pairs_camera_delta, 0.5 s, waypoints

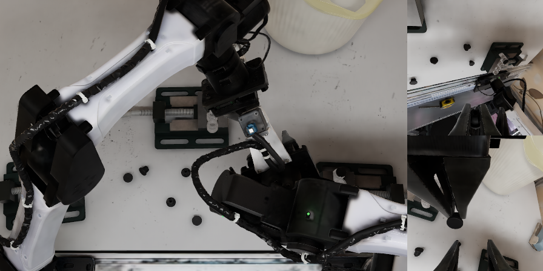R 116 11 742, 4 -57 82, 89 -36 -30, 32. L 82 -28 759, 45 61 66, 89 -33 -31, 10. Camera 878, -1 -33 -94

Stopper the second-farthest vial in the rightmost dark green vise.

R: position x=-13 y=-18 z=+0 rotation rx=+5.2 ry=-0.1 rz=-3.5 grip=+1 | L: position x=+12 y=-7 z=-7 rotation rx=-0.5 ry=+1.8 rz=-2.6 grip=-10
